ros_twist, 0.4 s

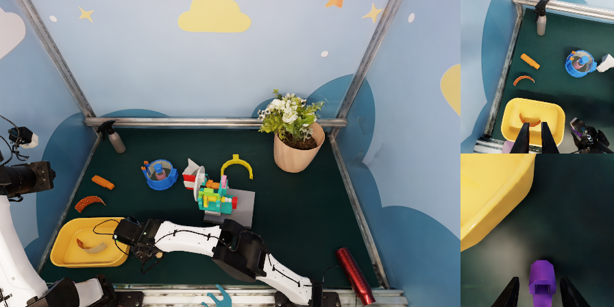R 171 210 34, 23 28 -93, 75 -66 -1, 46. L 239 406 370, 63 12 -77, 20 -98 0, 14. Camera -117 -63 898, 63 0 -77, 0 -100 0

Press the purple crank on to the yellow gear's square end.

right_twist: {linear: {x: 0.000, y: 0.000, z: 0.002}, angular: {x: 0.00, y: 0.00, z: 0.00}}
right_gripper: {position: 0.046}
left_twist: {linear: {x: 0.000, y: 0.000, z: 0.000}, angular: {x: 0.00, y: 0.00, z: 0.00}}
left_gripper: {position: 0.014}
